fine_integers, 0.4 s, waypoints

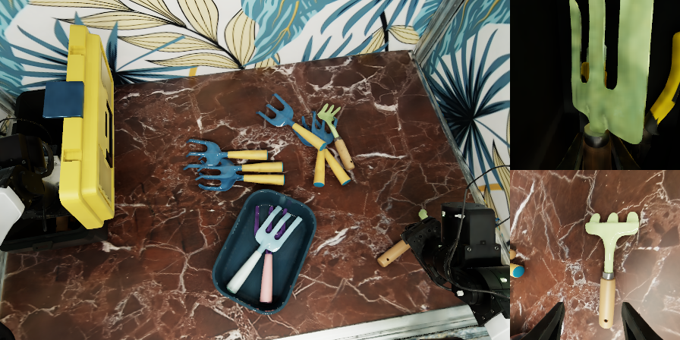R 224 -351 91, 42 -17 -89, -84 -45 -31, 56. L 431 393 47, 21 19 -96, 3 -98 -19, 22. Camera 145 1 757, 39 -6 -92, -16 -99 0
22397,-35077,9129,-25116,15965,-6986,5590,43107,39254,4708,-29326,-98,-3169,2169

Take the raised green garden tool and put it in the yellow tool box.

22477,-35089,7766,-25535,16285,-5923,4822,43157,39284,4714,-29322,-138,-3203,3660
